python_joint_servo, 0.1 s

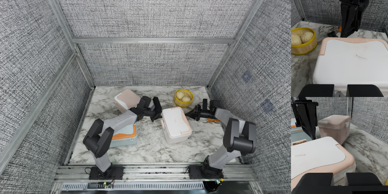R joints -14 97 57 -32 -76 -70, 342 -234 124, 32 92 -24, 94 -33 -2, 0. L joints -37 100 67 -2 36 21, 314 -44 145, 17 -87 -46, -98 -20 2, 0. Camera -121 66 900, 63 -1 -77, -1 -100 0
right.servo_j([-0.253, 1.694, 1.002, -0.563, -1.318, -1.224])
right.gripper.move(0.000)
left.servo_j([-0.650, 1.742, 1.167, -0.029, 0.631, 0.365])
left.gripper.move(0.000)

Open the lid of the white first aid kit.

right.servo_j([-0.249, 1.693, 1.004, -0.572, -1.322, -1.227])
left.servo_j([-0.650, 1.748, 1.176, -0.031, 0.637, 0.370])
